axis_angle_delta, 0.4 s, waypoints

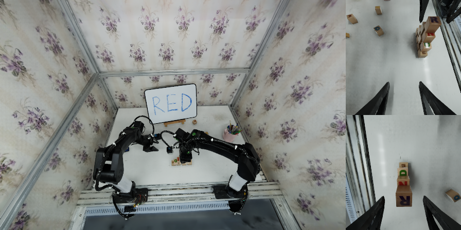R 187 -14 126, -1 24 -97, 100 0 0, 69. L 268 148 117, -1 -70 -71, -100 0 1, 52. Camera -141 53 910, 66 -2 -76, -4 -100 0

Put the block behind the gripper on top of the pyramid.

right position: 1.6 -4.6 4.5; rotation: -0.04 0.03 -1.00 9.0; gripper: 7.0
left position: 0.0 0.0 0.0; rotation: -0.83 -0.51 -0.22 0.1; gripper: 5.2
